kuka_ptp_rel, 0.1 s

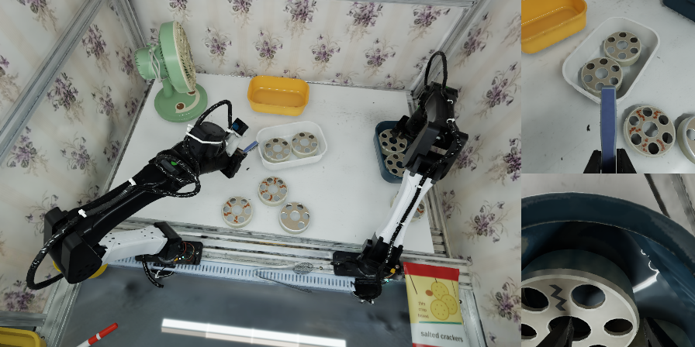R joints -22 140 126 -75 1 16, 443 -469 44, 2 1 -100, -60 -80 -2, 51. L joints -41 59 49 -28 2 0, 247 91 209, 59 -51 -62, -65 -76 0, 10. Camera -196 8 894, 49 3 -87, 7 -100 0

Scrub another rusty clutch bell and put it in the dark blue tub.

R: PTP_REL {A1 -0.01, A2 0.16, A3 0.27, A4 -0.19, A5 -0.01, A6 0.00}
R: GRIP(55.3)
L: GRIP(0.0)
